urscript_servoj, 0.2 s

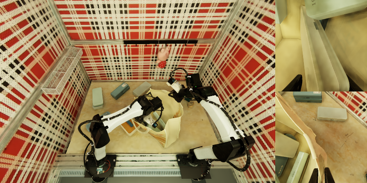R joints 13 82 88 -57 -21 -30, 344 -164 293, 50 48 -72, 75 -66 8, 9. L joints -57 105 101 -80 -21 75, 246 37 185, 34 12 -93, -71 68 -17, 58. Camera -118 57 886, 63 0 -77, 0 -100 -1
servoj([0.2307, 1.4226, 1.5445, -0.9974, -0.3578, -0.5220]) # right
rq_move(230) # right
servoj([-1.0033, 1.8356, 1.7596, -1.3980, -0.3720, 1.3149]) # left
rq_move(90) # left

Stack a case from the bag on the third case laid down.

rq_move(255) # right
servoj([-0.9920, 1.8367, 1.7482, -1.3957, -0.3659, 1.3333]) # left
rq_move(89) # left
